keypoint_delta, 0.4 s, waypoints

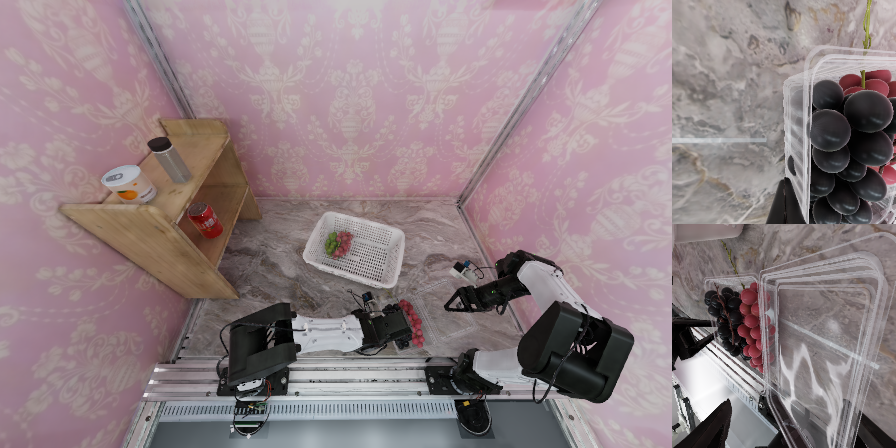R 371 683 230, -60 80 -5, 78 59 20, 79. L 161 762 182, 40 88 27, 87 -46 20, 0. Camera 798, 0 77 63, 100 0 0

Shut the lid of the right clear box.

R449448466496493530483488544 L500499500501500501501500501
